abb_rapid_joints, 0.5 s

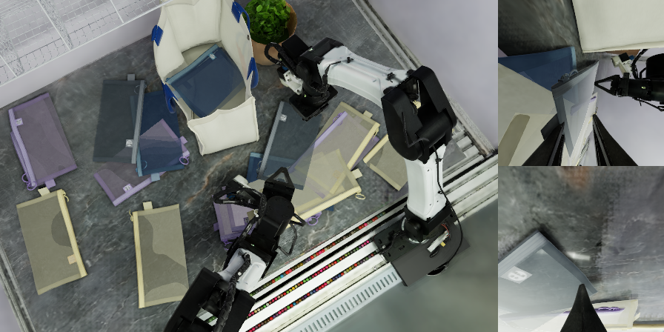R joints 9 121 87 -61 0 -1, 372 -250 17, -8 -2 -100, 15 -99 0, 0. L joints -62 112 44 39 -14 -96, 258 -92 45, 60 -63 -49, 34 -36 87, 36. Camera 102 87 1010, 22 -13 -97, -51 -86 0
T_ROB_R: MoveAbsJ [8.7,121.4,87.3,-60.7,-0.1,-1.2], vmax, fine, tool0;
T_ROB_R: g_MoveTo 0.0;
T_ROB_L: MoveAbsJ [-61.6,111.6,43.7,38.7,-14.4,-96.4], vmax, fine, tool0;
T_ROB_L: g_MoveTo 36.4;

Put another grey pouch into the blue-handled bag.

T_ROB_R: MoveAbsJ [8.7,122.2,86.1,-61.7,-0.4,-1.3], vmax, fine, tool0;
T_ROB_L: MoveAbsJ [-61.3,115.3,44.5,50.1,-13.9,-93.6], vmax, fine, tool0;
T_ROB_L: g_MoveTo 26.4;
